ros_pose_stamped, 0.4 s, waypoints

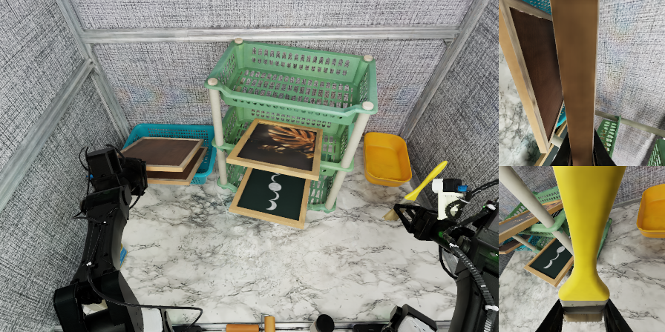R 240 -312 278, 82 39 -42, 18 -87 -45, 37. L 411 387 251, 86 -4 -50, 50 -4 86, 14. Camera -127 70 893, 64 0 -77, -1 -100 -1
right_pose: {position: {x: 0.2403, y: -0.3123, z: 0.2784}, orientation: {x: -0.843, y: 0.035, z: -0.477, w: 0.249}}
right_gripper: {position: 0.0373}
left_pose: {position: {x: 0.4106, y: 0.3867, z: 0.2511}, orientation: {x: 0.632, y: 0.594, z: 0.346, w: 0.358}}
left_gripper: {position: 0.0141}

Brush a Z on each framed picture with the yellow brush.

right_pose: {position: {x: 0.2405, y: -0.3124, z: 0.2787}, orientation: {x: -0.842, y: 0.034, z: -0.477, w: 0.248}}
right_gripper: {position: 0.0000}
left_pose: {position: {x: 0.4173, y: 0.3896, z: 0.2396}, orientation: {x: 0.629, y: 0.583, z: 0.357, w: 0.369}}
left_gripper: {position: 0.0000}
